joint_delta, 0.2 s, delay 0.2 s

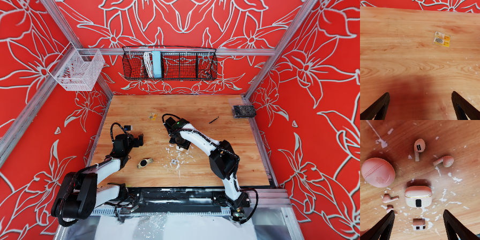R joints 46 123 103 -69 1 66, 286 -12 59, -1 -1 -100, -35 -94 1, 74. L joints -1 78 19 25 -1 -5, 340 291 56, 83 -3 -55, 1 -100 7, 95. Camera -3 -15 850, 51 1 -86, 4 -100 1

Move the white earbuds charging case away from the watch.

R501516451565500486501
